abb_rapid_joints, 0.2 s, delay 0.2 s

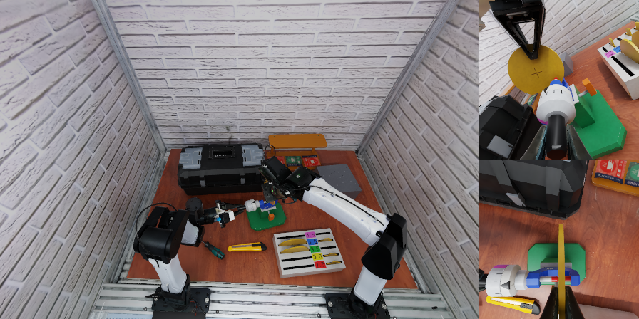R joints 46 104 101 -60 15 25, 339 -20 210, 47 12 -88, 29 -96 3, 4. L joints -8 102 22 75 65 42, 297 106 141, 30 -95 -4, -77 -22 -60, 18. Camera -91 82 894, 65 3 -76, 3 -100 -2
T_ROB_R: MoveAbsJ [46.3,104.4,100.7,-60.4,15.1,24.5], vmax, fine, tool0;
T_ROB_R: g_MoveTo 4.3;
T_ROB_L: MoveAbsJ [-7.9,102.1,22.0,75.0,64.7,41.9], vmax, fine, tool0;
T_ROB_L: g_MoveTo 18.1;

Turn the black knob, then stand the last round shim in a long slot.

T_ROB_R: MoveAbsJ [46.3,104.4,100.7,-60.4,15.0,24.5], vmax, fine, tool0;
T_ROB_R: g_MoveTo 0.0;
T_ROB_L: MoveAbsJ [-7.8,102.6,22.1,75.6,64.9,-1.4], vmax, fine, tool0;
T_ROB_L: g_MoveTo 16.6;
